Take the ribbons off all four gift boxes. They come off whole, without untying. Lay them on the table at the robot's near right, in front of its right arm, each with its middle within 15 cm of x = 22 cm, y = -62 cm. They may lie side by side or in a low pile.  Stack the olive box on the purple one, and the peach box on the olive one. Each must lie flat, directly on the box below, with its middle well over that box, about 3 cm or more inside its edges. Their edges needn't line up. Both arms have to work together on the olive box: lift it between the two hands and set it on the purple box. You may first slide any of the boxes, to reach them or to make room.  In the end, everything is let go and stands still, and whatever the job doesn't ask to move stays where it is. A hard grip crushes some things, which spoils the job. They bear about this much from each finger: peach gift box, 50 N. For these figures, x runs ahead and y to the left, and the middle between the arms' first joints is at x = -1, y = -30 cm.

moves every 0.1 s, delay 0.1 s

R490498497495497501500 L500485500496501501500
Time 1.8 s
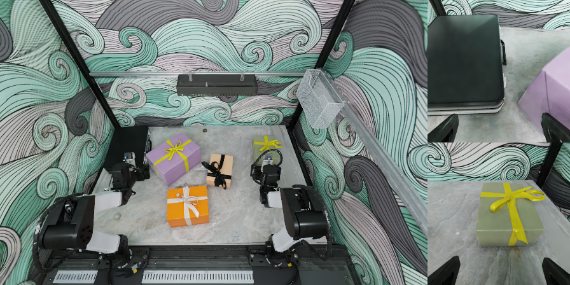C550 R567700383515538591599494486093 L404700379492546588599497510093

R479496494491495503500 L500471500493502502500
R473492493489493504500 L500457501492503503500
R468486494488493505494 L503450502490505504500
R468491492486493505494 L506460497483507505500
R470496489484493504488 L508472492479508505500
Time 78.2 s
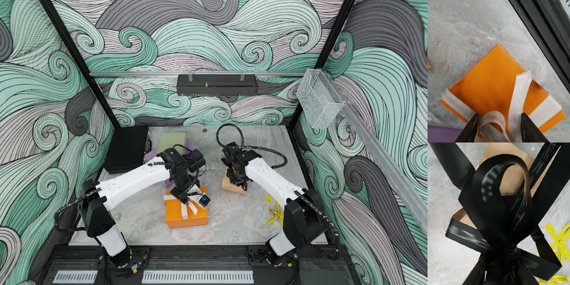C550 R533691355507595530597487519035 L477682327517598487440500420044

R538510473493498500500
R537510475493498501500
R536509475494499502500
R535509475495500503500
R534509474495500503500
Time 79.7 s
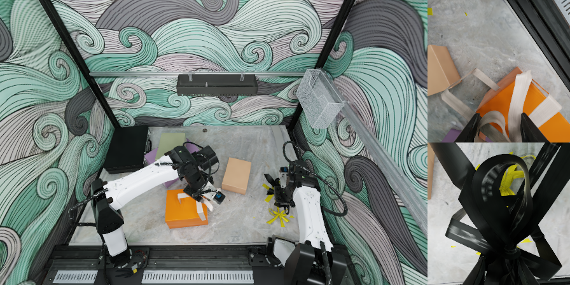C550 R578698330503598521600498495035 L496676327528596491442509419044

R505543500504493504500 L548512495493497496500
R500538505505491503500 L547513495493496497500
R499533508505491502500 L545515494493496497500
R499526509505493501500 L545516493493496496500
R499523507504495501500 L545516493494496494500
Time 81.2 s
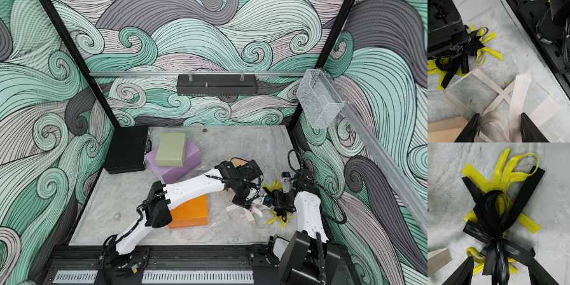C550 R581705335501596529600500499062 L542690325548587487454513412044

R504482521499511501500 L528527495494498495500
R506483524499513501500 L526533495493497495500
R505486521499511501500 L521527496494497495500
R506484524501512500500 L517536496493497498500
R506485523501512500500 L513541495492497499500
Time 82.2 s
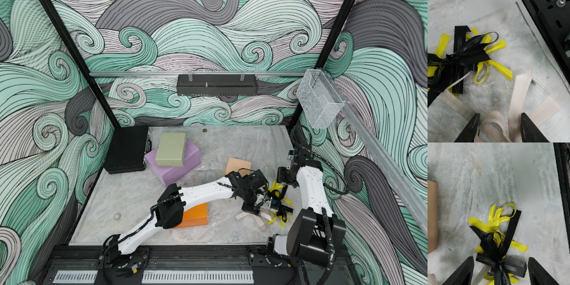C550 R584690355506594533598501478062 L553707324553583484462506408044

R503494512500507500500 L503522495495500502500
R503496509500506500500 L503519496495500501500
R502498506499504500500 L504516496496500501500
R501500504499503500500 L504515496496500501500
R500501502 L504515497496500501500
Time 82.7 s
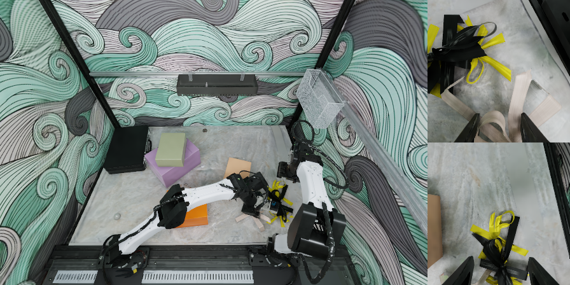C550 R585688358507594533596502473062 L553711324552584482463503407044

R500501502 L502517496496500502500
R500501502 L500515495496500502528
R500501502 L500512495497501501528
R501500502 L500510495497501501518
L500510495497501501500
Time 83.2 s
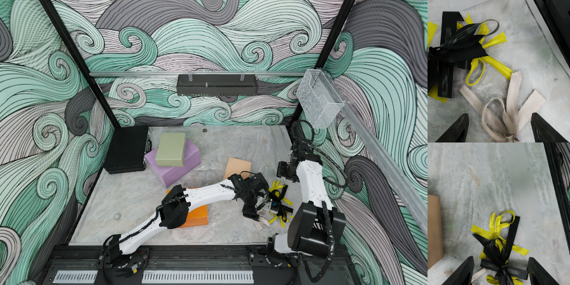C550 R585689358507594532596502472062 L553713324551584482464502407071

L500510495497501501500
L500510495497501501500
L500510496497501501500
L500508497
L501504498
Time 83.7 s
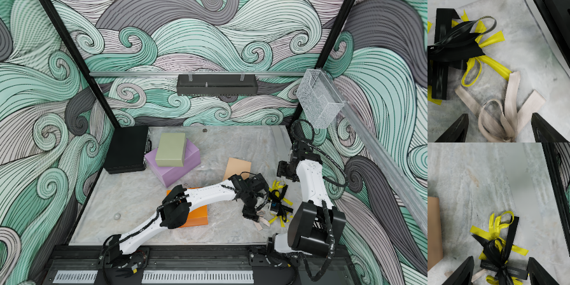C550 R585688358508594532596502471062 L553716323550584480463500407071

hold
L501496500
L501496500
L500498500
L500498500
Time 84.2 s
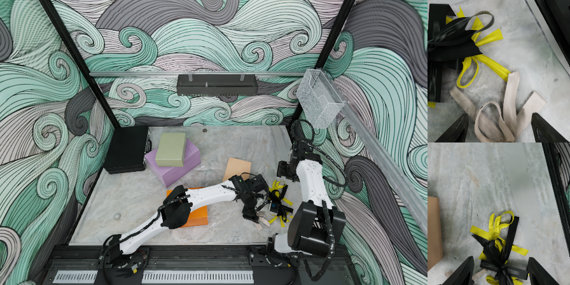C550 R585688358508594532596502471062 L553716323550584479463499407071

L500498500
L500498500
L500498500
L500498500
L500498500
R495502501500493501500 L497484504502500498500
R491504503501487502500 L495470508504501497500
R490505503501485502500 L493463510505501497500
R487506504502480504494 L486458519507501495494
R485508505503476504494 L481456529509500493494
R482510505505473505500 L475461539511498492488
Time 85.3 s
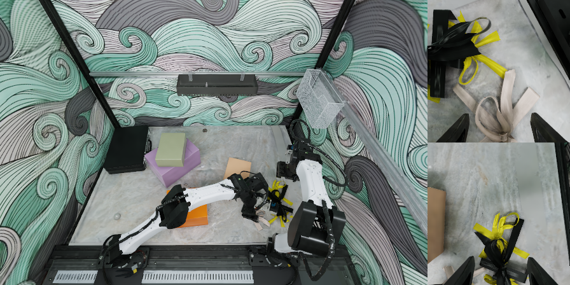C550 R583689359502594534599503485059 L551712323550584479461500408067

R481512505506472505500 L475468546512497491490
R481513504506471505500 L477474546513498491494
R481512505507471505500 L478477543514498492500
R480512505509471505500 L479477542514498492500
R480512504510471505500 L478475541515498492500
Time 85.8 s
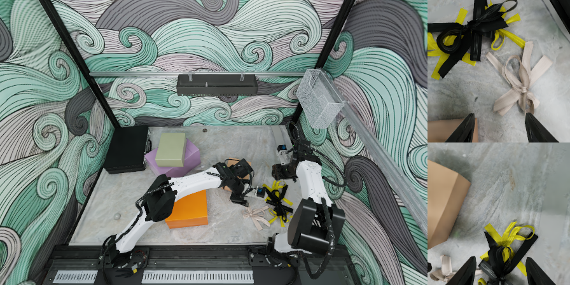C550 R576691362485591538597507521057 L539705339555583489466510407056

R479512504511471505500 L478473543515498492500
R480510505512471505500 L477473544515498493500
R479510505513472504500 L477474544515498494500
R479510504514472504500 L475476542515497494500
R479509504515472504500 L474477541515497495500
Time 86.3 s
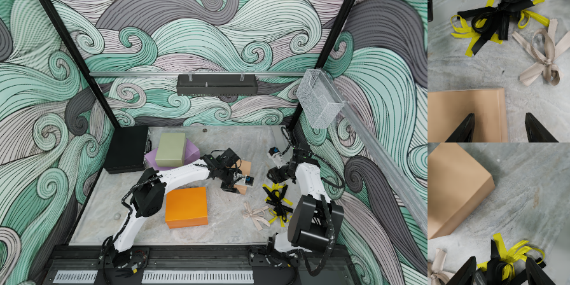C550 R570695364469586541585505552057 L530700353561580500470523407056

R480509504515473505500 L474476541515497496500
R480508504516473504500 L475474542516497496500
R479508503517474504500 L474476541516497496500
R479507502518474504500 L472477540516497497500
R479507502518474505500 L472477541516497497500
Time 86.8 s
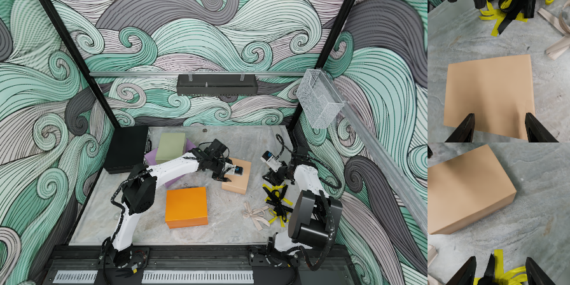C550 R564697366455578543565495576057 L520695367563577512475535410056

R479507502519475505500 L474485539516497498500
R480507501518477505500 L476493535515497498500
R484504499515482504500 L482496526512498499500
R486503499513485504500 L489500518512500499500
R487502498512487505500 L495500514512501498500
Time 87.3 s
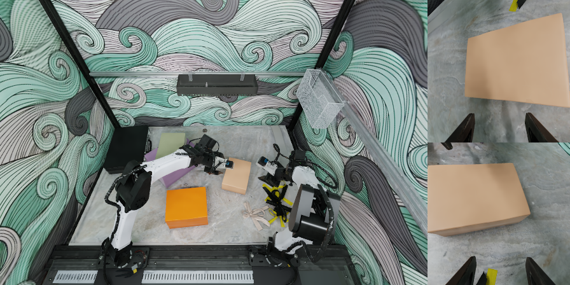C550 R559699368444570544546482587057 L512696376563575521478543413056

R487504497510488505500 L496503511511501498500
R488505496508490505500 L496501511510500498500
R489504495506492505500 L497498512510500498500
R490504494505493505500 L496496512509499498500
R489505494506491505500 L496494511507499499500
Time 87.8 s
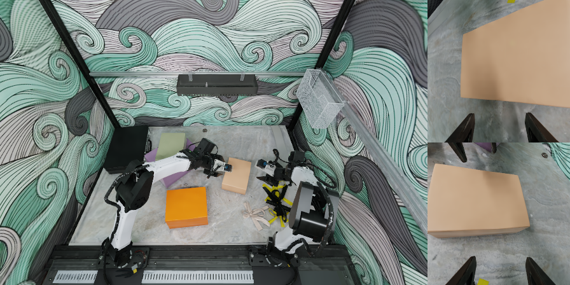C550 R556699370438564545536472589057 L512701377564573524476549416056

R487506495508489505500 L495493510506498499500
R486507495510488505500 L495493509506498499500
R487505494509490505500 L495493509505498500500
R490503493506493505500 L494493508505498500500
R492501493503495505500 L494493508505498500500
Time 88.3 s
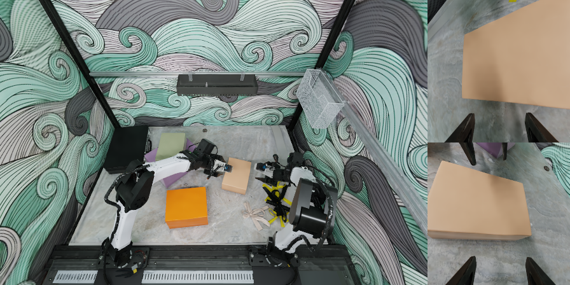C550 R554700371434560545527463589057 L512702378564572525476550417056

R492502493501496505500 L495492507504499500500
R493503493500497505500 L497492505503499499500
R494503493500498505500 L499492503
R495502493499499504500 L501493501
R496502495499499503500 L501498499
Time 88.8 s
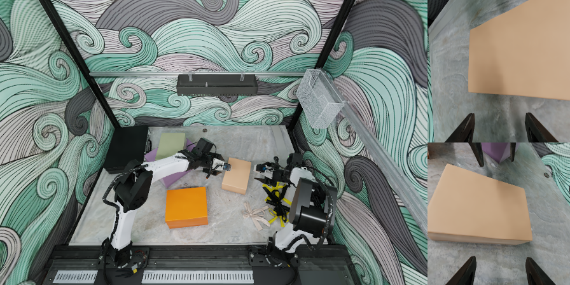C550 R553701369431557544525462589057 L511699380564571529478554419056

R498500498
L500503499
L500503499
L500502499
L500502499
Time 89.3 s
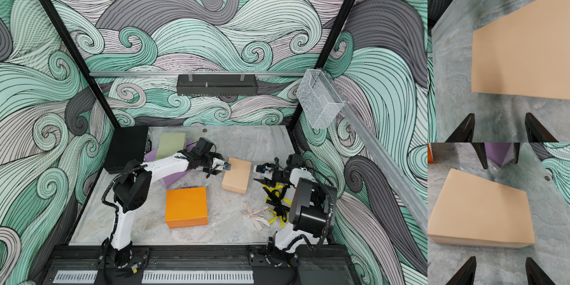C550 R552700369429556543525463589057 L511699380565571529478554419056

L500502499
L500502499
L500502499
L500502499
R499513500 L500515499495500502500
R497526500 L500527500490500504500
R495535501 L501537500485501505500
R495534505 L503545501482501505500
R492522511504501498500 L505542497484500504500
R490513515505501498500 L509534492488500503500
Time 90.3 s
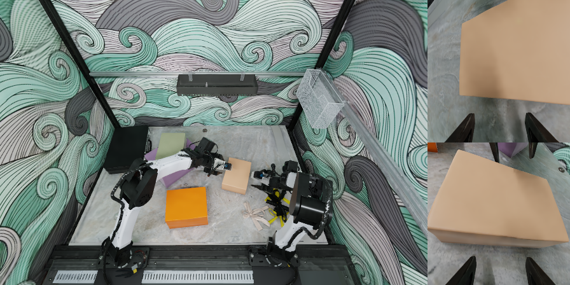C550 R549714366428556540525468591057 L511708381561576522476544414056

R489504516505502497500 L513520490492500501500
R490500515504502497500 L517511493495500500500
R492499513503503497500 L518508493496501500500
R494498512502503498500 L517510493496501500500
R497496510502503498500 L510511494496500501500
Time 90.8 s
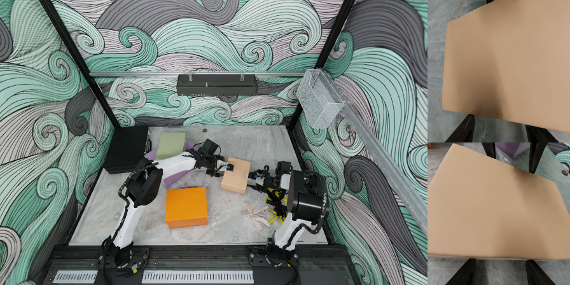C550 R545715369428556541525465590057 L514710380561577520476541412056

R498492508502502498500 L509508494496501501500
R499485507503501498500 L509500494496501501500
R499477507503501498500 L509493494497501501500
R499464507503501498500 L509482494497501500500
R499453508504500499500 L508474494
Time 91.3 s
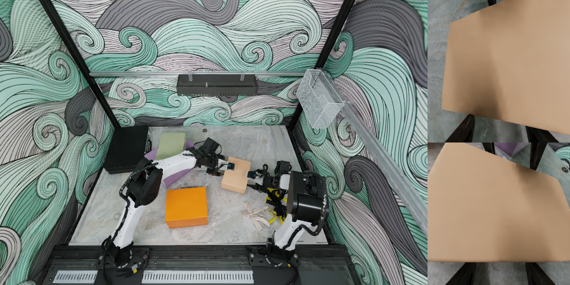C550 R545713368429558541526467591057 L514708380560578519476540411056

R499460510504500499500 L509477495
R498472508504500500500 L508484494
R498483506503500500500 L507491491498502499500
R498486506503500500500 L508493491498502499500
R498486508504500500500 L509492492498502498500
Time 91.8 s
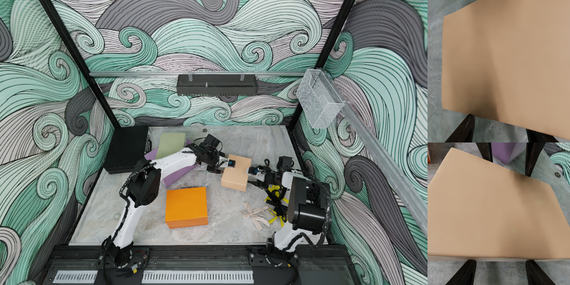C550 R545707369430558541526467591057 L514704381558579519477538411056

R498485508505500499500 L509491493499502498500
R498485509505500499500 L509491495499502497500
R499488508505499499500 L509492496500502497500
R498493505503499500500 L508494496500502497500
R497497502 L508495496500502497500
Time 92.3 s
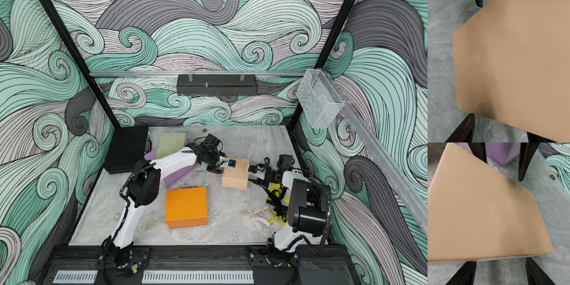C550 R545703371431557544526463589057 L514703380558580518476538410056

R497499500 L508496496500502497500
R497499500 L508496496500502497500
R497499500 L508496496500502497500
R497499500 L507496496500502497500
R497499500 L507496497500502498500
R497499500 L507496497
R498499500 L507496497
R498499500 L507497497
R498499500 L507497497
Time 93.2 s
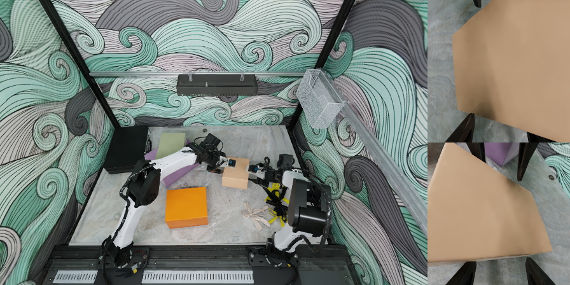C550 R545703371431557544526463589057 L514703380558580518476538410056

R497499500 L507498497
R497499500 L507498497
R498499500 L507498497
R498499500 L507498497
R498499500 L507498497
R498499500 L507498497
R498499500 L507498497
R497505500 L506502497500500498500
R497511500 L506507497500498498500
R498517500 L505512498500496498500
R497524498 L505517497500495498500
R496527495 L505517496500496498500
R496526494498499502500 L505515497501497498500
